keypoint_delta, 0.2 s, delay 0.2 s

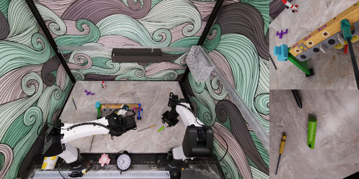R 227 788 352, -19 98 -7, 65 7 -76, 37. L -126 692 370, -25 57 78, 76 62 -21, 38. Camera 896, 1 76 65, 100 -1 0

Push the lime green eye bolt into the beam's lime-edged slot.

R517515525484496492484495480 L500499499505502501497496502
